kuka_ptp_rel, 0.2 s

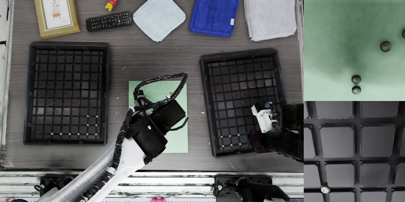R joints -3 73 43 -60 0 -10, 181 -320 57, -2 -1 -100, 11 -99 1, 7. L joints -52 109 76 -57 0 -66, 213 34 44, 0 0 -100, 25 -97 0, 20. Camera 259 27 609, 7 -1 -100, 1 -100 1

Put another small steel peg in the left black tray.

R: PTP_REL {A1 -0.01, A2 0.14, A3 0.17, A4 -0.14, A5 0.01, A6 -0.01}
R: GRIP(0.0)
L: PTP_REL {A1 0.06, A2 0.11, A3 0.16, A4 -0.04, A5 0.02, A6 0.04}
L: GRIP(20.3)
